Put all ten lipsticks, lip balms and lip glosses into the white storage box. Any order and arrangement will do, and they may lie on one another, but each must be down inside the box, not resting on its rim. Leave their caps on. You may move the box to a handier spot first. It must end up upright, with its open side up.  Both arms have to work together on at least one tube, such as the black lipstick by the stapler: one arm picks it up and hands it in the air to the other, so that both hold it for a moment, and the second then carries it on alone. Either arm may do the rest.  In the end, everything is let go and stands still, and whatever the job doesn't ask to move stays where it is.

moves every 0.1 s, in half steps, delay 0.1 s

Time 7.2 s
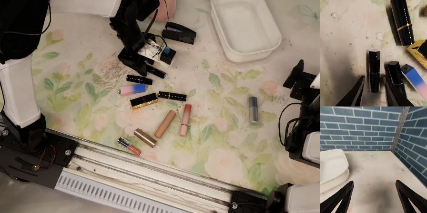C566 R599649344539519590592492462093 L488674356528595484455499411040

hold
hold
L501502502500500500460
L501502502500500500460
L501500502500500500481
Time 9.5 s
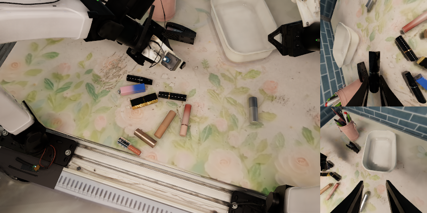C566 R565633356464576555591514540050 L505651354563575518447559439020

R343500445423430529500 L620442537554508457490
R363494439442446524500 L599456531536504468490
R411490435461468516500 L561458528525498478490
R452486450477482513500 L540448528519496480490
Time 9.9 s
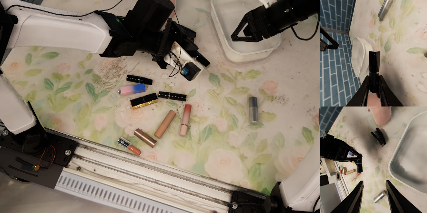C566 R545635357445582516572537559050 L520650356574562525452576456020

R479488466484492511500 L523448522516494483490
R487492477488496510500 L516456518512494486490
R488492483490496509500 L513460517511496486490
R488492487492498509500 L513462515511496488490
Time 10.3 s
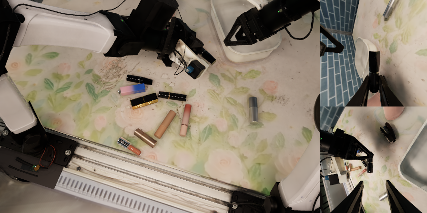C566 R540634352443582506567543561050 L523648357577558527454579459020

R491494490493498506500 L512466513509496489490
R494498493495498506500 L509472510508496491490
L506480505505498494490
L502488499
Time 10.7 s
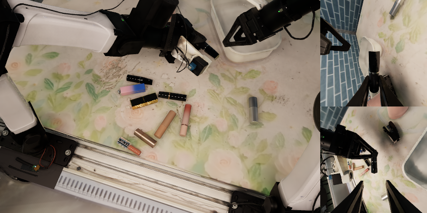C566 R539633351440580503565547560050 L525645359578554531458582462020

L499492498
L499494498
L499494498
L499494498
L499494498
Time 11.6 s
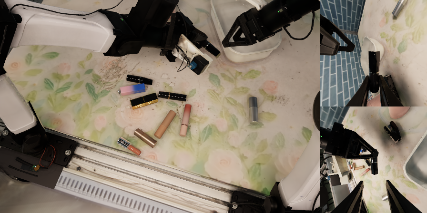C566 R538633350439579502564547560050 L525644359579553531459583462020

hold
L498504499
L498504499
L498504499
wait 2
R485518505
R469538507501500498500
R459556508
R449564505499502496500
R458554506
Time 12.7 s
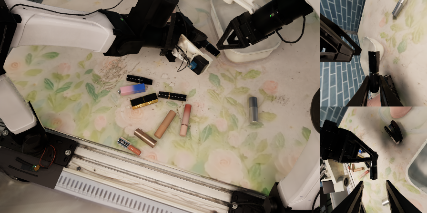C566 R535638351439579502564547561050 L525644359579553531459583462020

R471542509501506496500
R486526508501506496488
R495518506501506496488
R498514501499504496493
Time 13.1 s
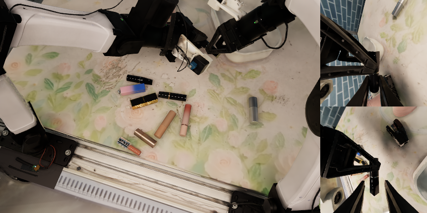C566 R530642353439579503564546561042 L525644359579553531459583462020

R498514494
R498514492
R500514492
R500510492497500497463
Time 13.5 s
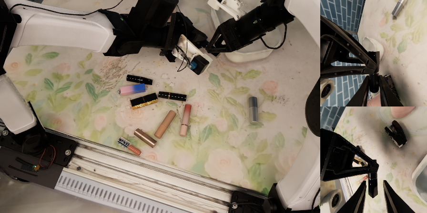C566 R530643353440580504565546560038 L525644359579553531459583462020

R499504496499500498462
R502502501501500496482
R505500503501502498482
R507500502501502498482
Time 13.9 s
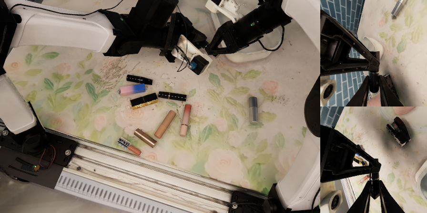C566 R529644352440580502565547560020 L525644359579553531459583461020

R507500502
R507500502
R505500503
R502498501
hold
L502496499
L502496501
L502496501
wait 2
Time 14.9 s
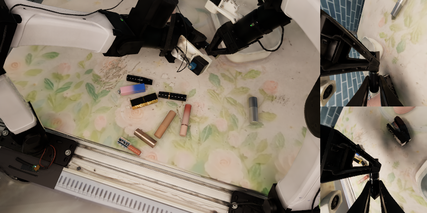C566 R529644352440580502565547560020 L525644359579553531459583462020

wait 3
L502498501500500500528
L502498499500500500528
L502498499500500500524
R494496495
R493494492497496505490
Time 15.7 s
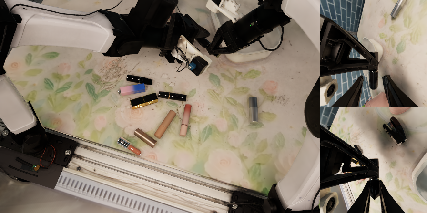C566 R530645353443582504567544559020 L525644359579553530459583462047

R493494492497496505490
R493494492497496505490
R494494493499496504490
R494494495 L469488495498496501500
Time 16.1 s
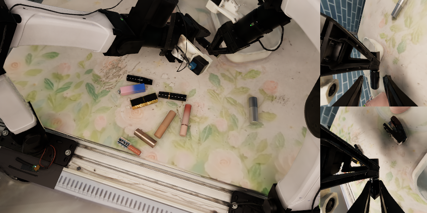C566 R530645352442582504567545559020 L525644359579553530459583462047

R496496499 L437476485498494501500
R515486521502504501490 L382466481496488501500
R532476543505512496490 L342470481495482504500
R555478592513522488490 L318488492473468502500
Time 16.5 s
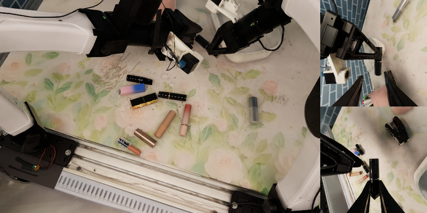C566 R530643353441581504566545560019 L516635356580549534463585463047

R572498627515528479490 L315504495454458499500
R580536647515532466490 L320522498428446490511
R583562652513534459490 L324538497409436481511
R582586649515532454490 L336550495398430472514
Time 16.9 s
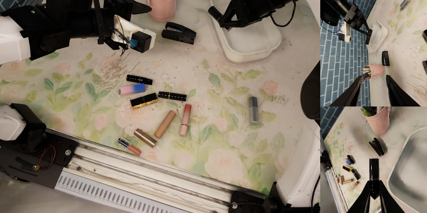C566 R538639371448583519575534557019 L486625360574547547482582446055

R581598651519532452490 L347554492393428465509
R575616632520528454490 L359556488396424458514
R569626617519526459490 L365550488400422453510
R554620588517522468490 L369540494411418445514
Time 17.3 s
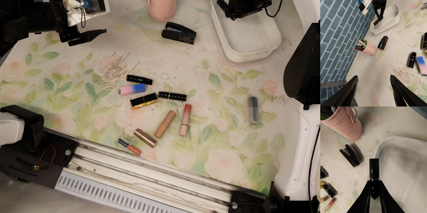C566 R546650388465589529584517552019 L462626364564554555520558421070

R542610571515518475490 L368528500418414443509
R530590550513514481490 L384520504436422448513
R524578539511512486490 L401516505449434455509
R519558528507510489514 L448520499465460467505
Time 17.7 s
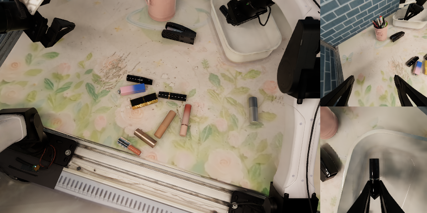C566 R551666397477591535588504548019 L436628367548560564571516432089

R518542524506510492512 L481520493474482476500
R516534520504508493510 L505516490483496484500
R515534516502508493500 L508514491486500489500
R514536511500508494500 L507514494489500491500
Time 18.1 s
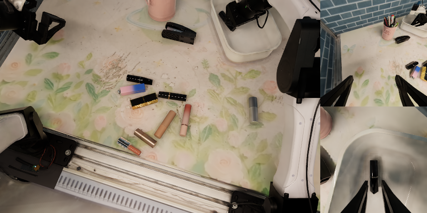C566 R551668399478590537588502547031 L430629367545562565580504441092

R514536511500508494500 L505512496491500492500
R512534507498508494500 L503512497492500494500
R509524503497506497500 L503508497495500497500
R507512502 L501506498
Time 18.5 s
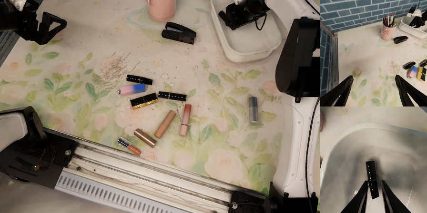C566 R553672400481590538589500545031 L431630367547563562580499441092

hold
R501492502
R499492502
R499492502
R499492502
R499492502
R501492502
R499492502
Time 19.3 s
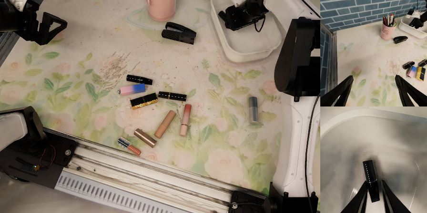C566 R553674400482591537590500544031 L431630366547563562581498441092

R498494501
R498496499
hold
hold
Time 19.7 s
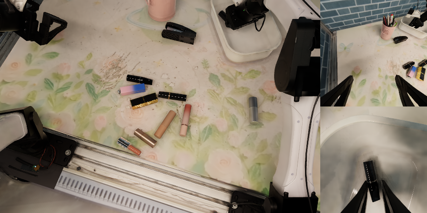C566 R553673400482591538590500544031 L431630366547563562581498441092

hold
R501466496
R500434494501500498500
R503388470501502498500
R508352443503506497500
R516342399502518499500
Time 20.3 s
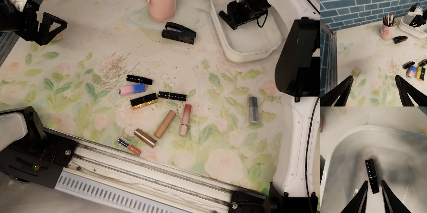C566 R553667398482591537590500544031 L431630366547563562581498441092

R518352367502528499500
R521402339499540498505
R523442334498548499505
R523482334499554498507
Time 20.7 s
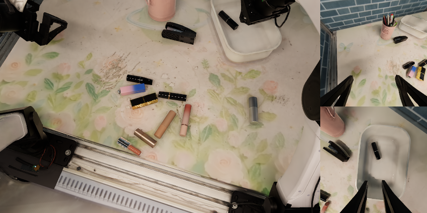C566 R556645377488591539595499531033 L431630366547563562581498441092

R520494344506556498505
R522508349510554499507
R521514354515550500505
R523534361515538500500
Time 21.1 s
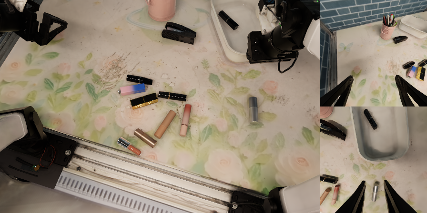C566 R559646347498593537600499507042 L431630366547563562581498441092

R522550366512528498500
R518564401510516499500
R511572432510510499500
R505546475510506499500
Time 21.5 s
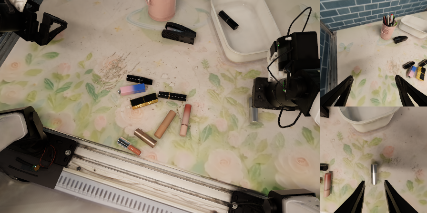C566 R562655324503592538600499494043 L431630366547563562581498441092

R502522499510502497500
R501496516512502498500
R500494515511500497500
R500496508508500498500
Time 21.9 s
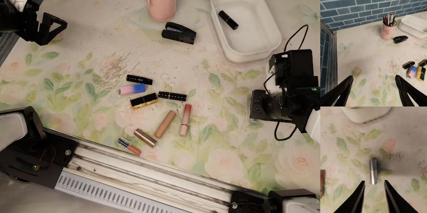C566 R562660321503592539600500492043 L431630366547563562581498441092

R500498506508500498500
hold
hold
hold
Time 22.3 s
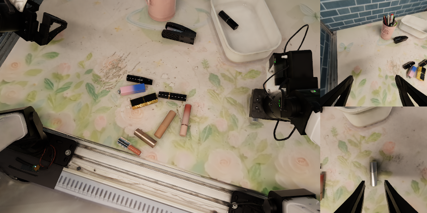C566 R562660322504591542600499492043 L431630366547563562581498441092

hold
hold
hold
R502520506
R502540514498496501500
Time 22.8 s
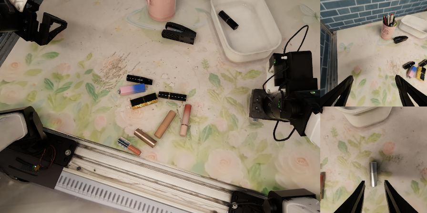C566 R562660322505590543600499492043 L431630366547563562581498441092

R503558516
R502568514
R500554515
R500540515
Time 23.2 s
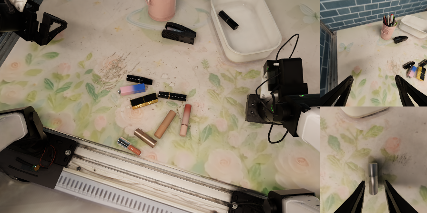C566 R562669322505591540600498493043 L431630366547563562581498441092

R501524518507498502500
R502520514
R503518510
R502520506
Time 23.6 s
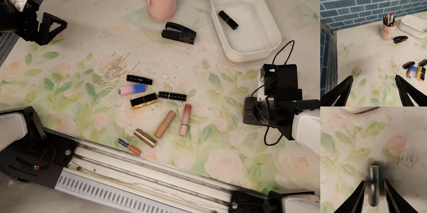C566 R562673324505590543600498493043 L431630366547563562581498441092

R503520503498498501494
R502520501498498501494
R502514501
R502514499
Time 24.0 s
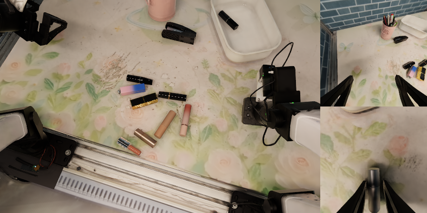C566 R562674325504590544600499493038 L431630366547563562581498441092

R503514495494498500500
R502514493494498500500
R504514493494498500500
R502514493494498500500
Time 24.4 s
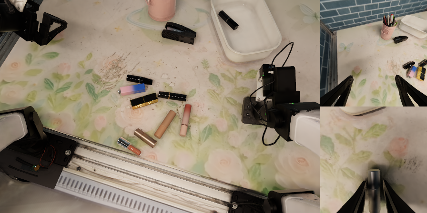C566 R562674325504589545600499493038 L431630366547563562581498441092

R503514491492498500500
R503514491492498500500
R503514489492498500500
R503514489492498500500
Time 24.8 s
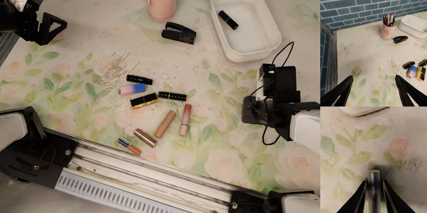C566 R562674326504589546600500493038 L431630366547563562581498441092

R503514489492498500500
R502510491494500500462
R502506493495500497462
R502504493497502497479
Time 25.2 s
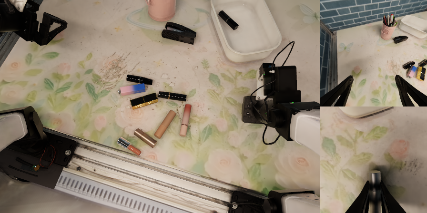C566 R562674326503589546600500494022 L431630366547563562581498441092

R503502495499502496479
R506468498499502496479
R504434501
R504382520498498494490
R501340544502494491490
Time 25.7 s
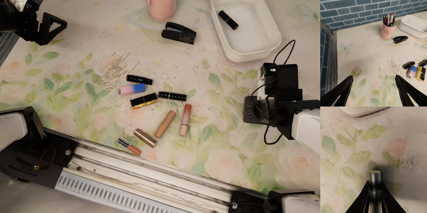C566 R562671326504589545600499493022 L431630366547563562581498441092

R501338573500490487490
R502360583493488485490
R504410603487486483490
R503444622484484482490
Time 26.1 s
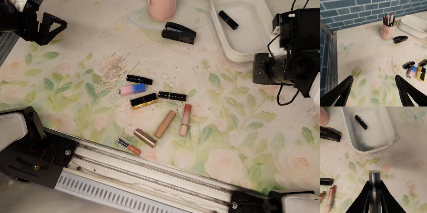C566 R562644342506586551600495496022 L431630366547563562581498441092

R506476638486482481490
R505492649490480480490
R504514653494480481490
R507528655496482480490
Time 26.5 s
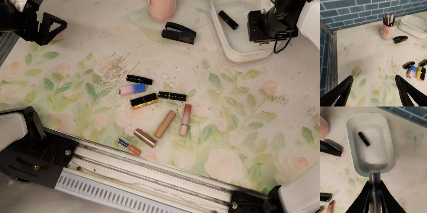C566 R561641367508588546599488506022 L431630366547563562581498441092

R510546652497484482490
R511558649499484484490
R513572634498486486490
R513582619498488486490
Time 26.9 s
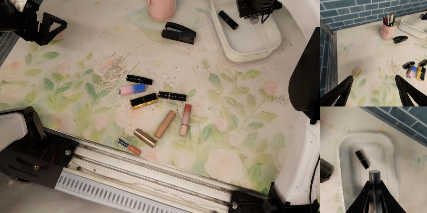C566 R560650390510588546597482514022 L431630366547563562581498441092

R513584590497492490490
R511582564498494492490
R512564534498498494490
R513546521
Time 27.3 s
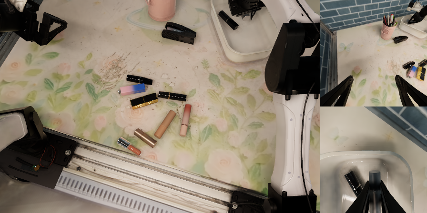C566 R560668407512589545595477520022 L431630366547563562581498441092

R512518517503500497514
R510500518506500498511
R510498514506500498510
R510498514
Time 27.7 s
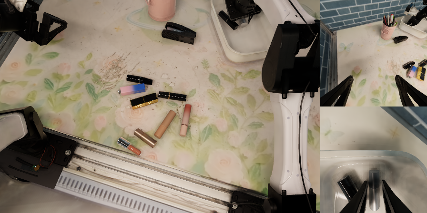C566 R560672408512589544595477521033 L431630366547563562581498441092

R510500512
R511502507
R510502505
R507504504
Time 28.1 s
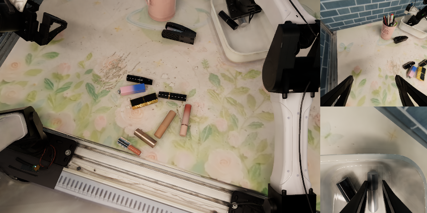C566 R561671409512588546595476520033 L431630366547563562581498441092

R502504501
hold
hold
hold
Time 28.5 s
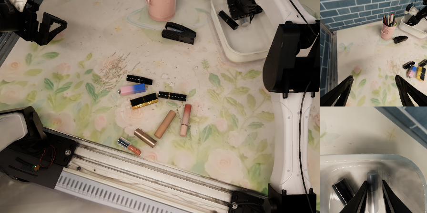C566 R562672410513588546595476520033 L431630366547563562581498441092

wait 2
R498466501506498500500
R498432501513498500500
R490382488511488501500
R482326476511480503500
R456302442508464506500
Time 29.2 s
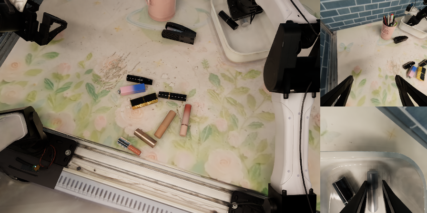C566 R562670409513588546594475522033 L431630366547563562581498441092

R429306409503452510500
R405360366487440512500
R386422342473432514500
R370482330469424514505
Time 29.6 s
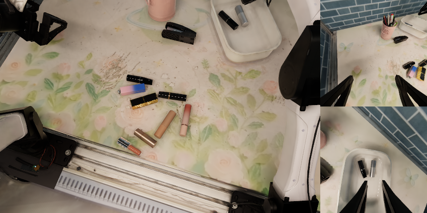C566 R556643398502587550589476539033 L431630366547563562581498441092

R368512325469420516505
R372518325476420518505
R378504336487420521500
R378502345494420523500
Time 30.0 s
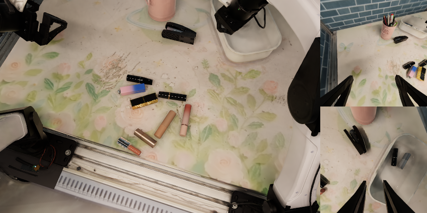C566 R538648373483594530570490571038 L431630366547563562581498441092

R376506351499420525500
R379516355501422523500
R382526356501426523500
R399530378501440518500
